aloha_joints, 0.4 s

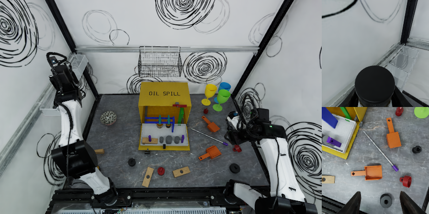R joints -13 64 67 -70 -14 -30, 244 -313 229, 43 16 -89, 35 -94 0, 61. L joints 22 98 102 -12 -19 -1, 472 549 439, 75 64 -14, 64 -76 -4, 45. Camera -119 63 901, 64 -2 -77, -1 -100 1
[0.375, 1.711, 1.779, -0.215, -0.330, -0.020, 0.50, -0.230, 1.109, 1.177, -1.221, -0.251, -0.522, 0.67]

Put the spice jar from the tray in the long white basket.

[0.388, 1.758, 1.862, -0.328, -0.307, -0.053, 0.38, -0.230, 1.109, 1.177, -1.221, -0.251, -0.522, 0.67]
